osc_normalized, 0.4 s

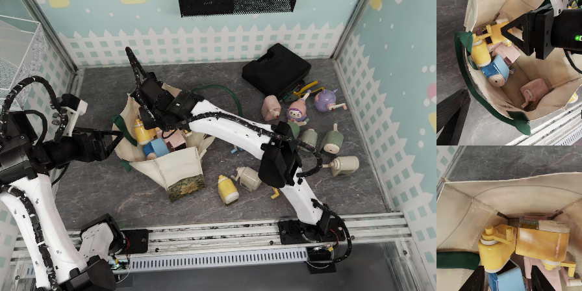R 339 169 198, 56 40 -72, 39 -90 -20, 42. L 205 257 303, 65 -56 -52, -38 -83 42, 94. Camera -158 1 873, 49 -3 -87, -6 -100 0

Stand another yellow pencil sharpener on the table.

[0.091, 0.063, -0.108, 0.000, 0.000, 0.000, 0.09, 0.000, 0.000, 0.000, 0.000, 0.000, 0.000, -1.00]
